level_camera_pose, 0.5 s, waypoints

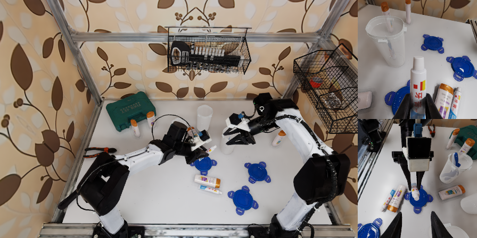R 190 657 429, -80 60 -6, -8 0 100, 39. L 105 748 415, 84 52 13, 20 -9 -98, 20. Camera 887, -1 78 63, 100 1 0
R547664357420560494492500600039 L526687354584552513520491402020

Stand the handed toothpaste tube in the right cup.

R547665358420560493492501600039 L530679356590542507508500400015
